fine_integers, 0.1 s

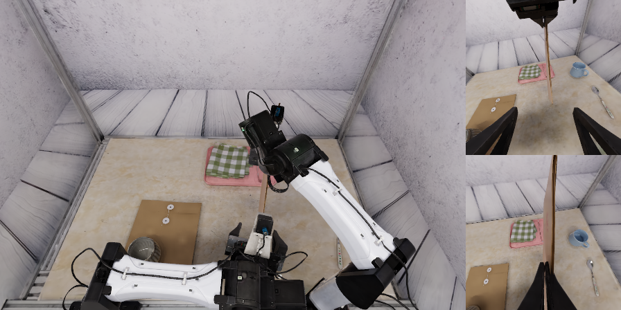R 333 -170 366, 76 -12 -63, -17 -98 -2, 0. L 131 -127 286, 93 -14 -33, -18 -98 -9, 79. Camera -149 -67 880, 67 0 -74, 0 -100 0
33286,-17012,36609,27775,-2550,13171,4,13149,-12714,28633,25126,-3166,18032,7941

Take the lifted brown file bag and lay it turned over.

33277,-16362,37016,28228,-2907,13300,0,16308,-12956,28902,24842,-2928,18494,7987
